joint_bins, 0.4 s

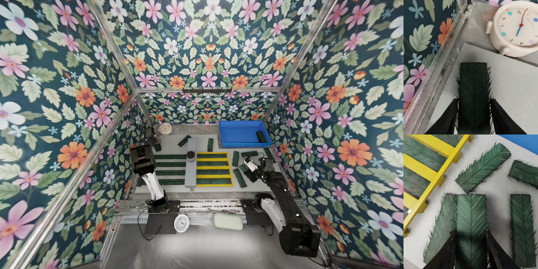R joints -4 44 28 -45 -20 -31, 198 -268 82, 46 27 -85, 52 -85 1, 38. L joints 17 114 77 -14 -1 -4, 489 464 68, 57 22 -79, 35 -94 -1, 45. Camera -119 63 898, 63 0 -77, -1 -100 0

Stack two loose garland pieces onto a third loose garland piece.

234 126 114 148 197 238 66 128 126 123 132 129 128 177
